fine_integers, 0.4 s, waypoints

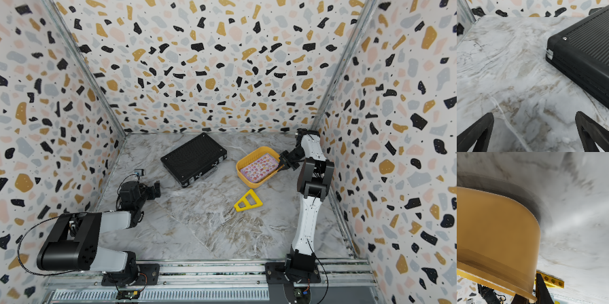R 445 -320 60, -5 50 -86, -73 -61 -31, 6. L 360 311 68, 89 4 -46, 4 -100 0, 92. Camera -123 -52 880, 64 -1 -77, -1 -100 1
44462,-32010,5978,-24453,10484,3497,598,36018,31144,6788,-26663,-584,-16137,9200

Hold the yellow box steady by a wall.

43082,-31926,16552,-22162,8365,920,0,36023,31146,6796,-26660,-585,-16141,9200
